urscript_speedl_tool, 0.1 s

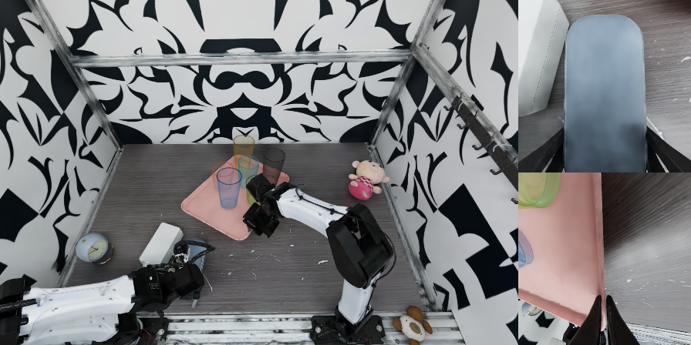R -26 809 404, -38 92 4, 78 34 -52, 4. L -231 854 261, 3 87 49, 100 1 -9, 80. Camera 883, 0 78 62, 100 0 0

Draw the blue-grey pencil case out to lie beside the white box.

speedl(in_tool([-0.005, 0.014, 0.025, 0.02, 0.03, -0.07]), a=5) # right
rq_move(255) # right
speedl(in_tool([0.015, 0.008, -0.039, 0.00, 0.00, 0.00]), a=5) # left
rq_move(0) # left
